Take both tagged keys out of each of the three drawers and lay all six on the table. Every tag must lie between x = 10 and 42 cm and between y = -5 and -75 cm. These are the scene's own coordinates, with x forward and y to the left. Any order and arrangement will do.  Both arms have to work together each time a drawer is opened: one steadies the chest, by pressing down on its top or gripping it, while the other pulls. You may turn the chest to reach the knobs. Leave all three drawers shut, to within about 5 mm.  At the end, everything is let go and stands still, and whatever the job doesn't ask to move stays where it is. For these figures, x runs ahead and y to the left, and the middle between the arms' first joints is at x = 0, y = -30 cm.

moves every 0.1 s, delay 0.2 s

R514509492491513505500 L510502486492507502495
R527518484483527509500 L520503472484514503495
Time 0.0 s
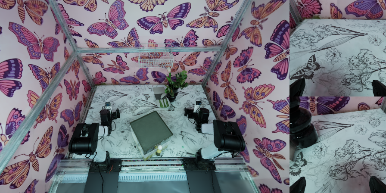C550 R596707386498543590599510498093 L434704388494539592600502506092

R534511475479539510500 L528490464483519504492
R535500470478545509500 L532481461484522505492
R524487463481543504495 L536478461483524506492
R516482456481539500495 L538476460483526506492
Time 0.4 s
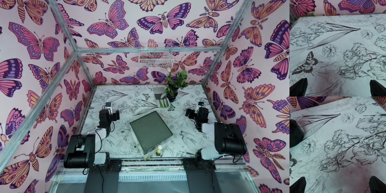C550 R603707382519557580592517465092 L440696379506547588599505491081

R502478447482531495493 L542473457482529507492
R496473443483525491500 L544471454481531508492
R487464440487515485495 L549469453481533509492
R483458439489508481500 L551467452482534509492
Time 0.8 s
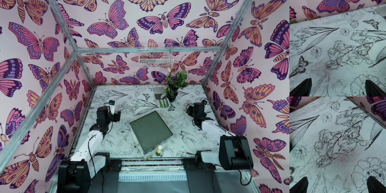C550 R599698374535565568583512445085 L451684371522555581594509468071

R479454439492499478500 L552468452482535509492
R479452441495493477500 L550469454482534509492
R479452442498485475495 L551474455482533510492
R479451444500479475495 L551478454483533510492
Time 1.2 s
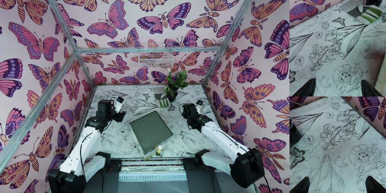C550 R584683359539562568587499451082 L468668361542565563577511437059

R479453446503472475493 L551484452484531509492
R479454450506467476500 L549488452486529509492
R480461453507463479495 L548495451487527508492
R481465456508462481500 L547499452488526507492
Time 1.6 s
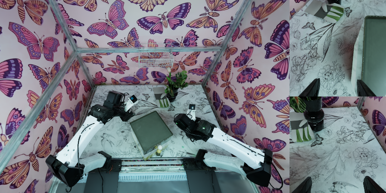C550 R566667340515554583598484493073 L489659348554577535548506412046

R479471457508461485495 L540502457490522506492
R477476457508460487500 L536503463492519504492
R474485452506460491494 L521501475495512503492
R470492447504460495500 L509499486497506501492
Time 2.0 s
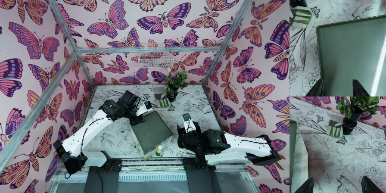C550 R553659323475550582588476542068 L503660336555582515525501403034

R467502440497464500493 L501497493498502500492
R465510435491469504495 L499496495499501500492
R463523437483480507494 L499496495499501500492
R460533440477489509500 L499496496499501499492
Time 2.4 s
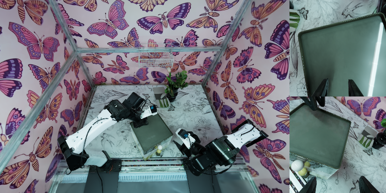C550 R540660302442553561561479576060 L505660334554583513522500403023

R468538465480501506495 L499496497499501499492
R475535483485507504500 L500497497499501499492
R486520495490507504500 L500497497500501499493
R493509500494504503500 L500498498500501500495
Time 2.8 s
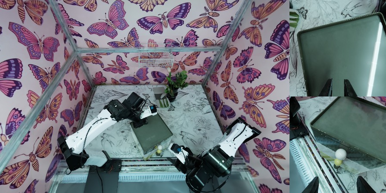C550 R531672291439561550560494580055 L505660333555583511522499402011

R498501500497502503500 L500499499500500500495
R501500502 L500499500500500500495
R503501504
R503502504
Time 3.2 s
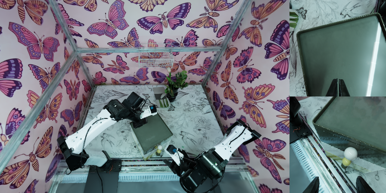C550 R529673290438561549561500579055 L504659333555583511522499402000

R503502504
R503501504
R502500503 L500500500500500500506
R502500503
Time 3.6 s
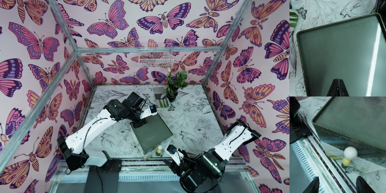C550 R529674290438561549562500579055 L504659333555583511522499402000

R502500503
R501500502
R501499502
hold
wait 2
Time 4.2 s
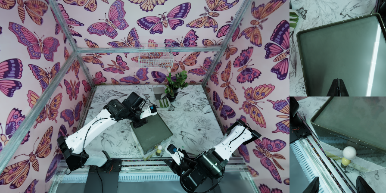C550 R529674290438561549562499579055 L504659333555583511522499402000

hold
R498501508503511506500 L502510502501500499500
R496503515505523512500 L503519503502500497500
R494508518508528514500 L502527502
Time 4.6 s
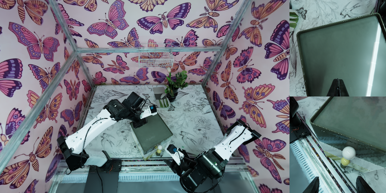C550 R529673291438560551564500577055 L505659333555583511522499402000

R492511517510530514500 L501528501501500499500
R489511517513526515505 L503521503
R486509518514522516505 L503518503
R486504520514514514500 L501518502
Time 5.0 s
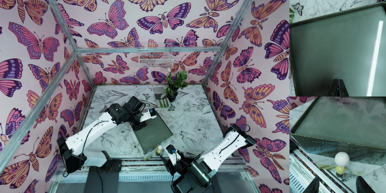C550 R526679295451549573583498556056 L504668332555583511522498402000

R487503521514506510500 L499519500501500500500
R492501516510502506495 L500514500
R493499509505499502495 L500509501
R493495505502499502492 L500507501
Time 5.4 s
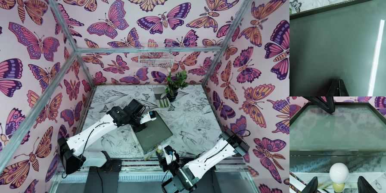C550 R523683303458534584589499545056 L504672332555583511522499402000

R495496505501499501492 L498507501
R497498504502499500492 L498507500
R499499502502499499492 L498507501
R499499500502499499492 L498507500
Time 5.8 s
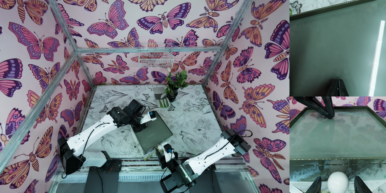C550 R522682304457532584589501545045 L505672333556582512521499402000

R499498500501499499492 L498507500
R499499500501500499492 L498507499
R500499500501500499492 L498506499
R500499500501500499492 L497506499498500503500
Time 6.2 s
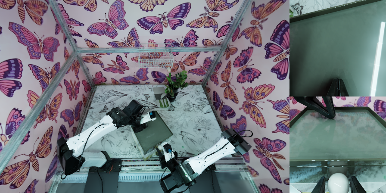C550 R522682304457532584589500546033 L505672333557581512521500402000

R500499500501500500492 L497506500498500503500
R499499499500500500492 L497506499498500503500
R499499499500500500495 L498506499498500502500
R499499499500500500495 L498506499498500502500
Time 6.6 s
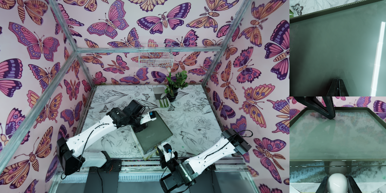C550 R522682305457532584589499545029 L505672333557581512521500402000

R499499499500500500506 L498506499498500502500
L498506498498500502500
L498505499
L498505499
L498505499
